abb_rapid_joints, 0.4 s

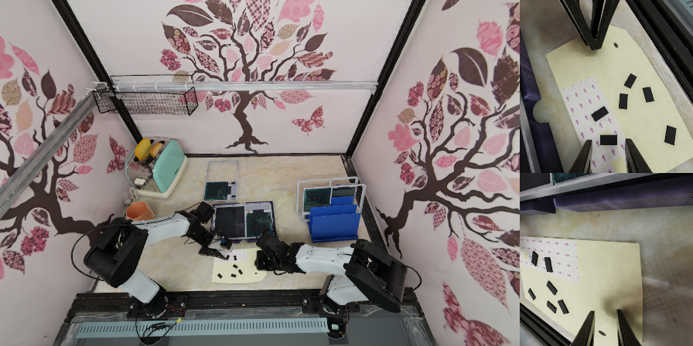R joints 56 78 26 -8 -9 57, 135 -52 20, 15 50 -85, 8 -87 -49, 19. L joints -29 94 44 -35 42 81, 170 80 39, -27 -60 -75, -92 39 1, 29. Camera -127 -62 892, 64 0 -77, -2 -100 -1
T_ROB_R: MoveAbsJ [56.2,77.6,26.0,-7.9,-9.0,57.0], vmax, fine, tool0;
T_ROB_R: g_MoveTo 19.4;
T_ROB_L: MoveAbsJ [-29.0,94.0,43.8,-34.7,41.7,81.3], vmax, fine, tool0;
T_ROB_L: g_MoveTo 29.4;

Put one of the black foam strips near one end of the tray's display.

T_ROB_R: MoveAbsJ [56.0,78.6,25.6,-5.3,-9.0,56.8], vmax, fine, tool0;
T_ROB_R: g_MoveTo 18.3;
T_ROB_L: MoveAbsJ [-29.0,95.7,42.3,-31.7,41.6,81.2], vmax, fine, tool0;
T_ROB_L: g_MoveTo 28.8;
